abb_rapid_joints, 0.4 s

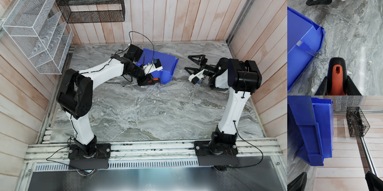R joints -10 124 51 74 -71 -90, 445 -222 123, 49 87 0, 0 0 100, 90. L joints -33 105 78 -33 31 35, 324 -12 133, 8 -68 -73, -98 -19 7, 30. Camera -184 35 842, 51 0 -86, -2 -100 -2
T_ROB_R: MoveAbsJ [-9.6,123.8,50.5,74.4,-70.7,-89.8], vmax, fine, tool0;
T_ROB_R: g_MoveTo 89.8;
T_ROB_L: MoveAbsJ [-33.3,104.6,78.2,-32.8,31.4,35.1], vmax, fine, tool0;
T_ROB_L: g_MoveTo 29.9;

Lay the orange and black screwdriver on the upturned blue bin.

T_ROB_R: g_MoveTo 90.1;
T_ROB_L: MoveAbsJ [-35.5,106.4,86.1,-27.7,13.2,12.7], vmax, fine, tool0;
T_ROB_L: g_MoveTo 0.0;
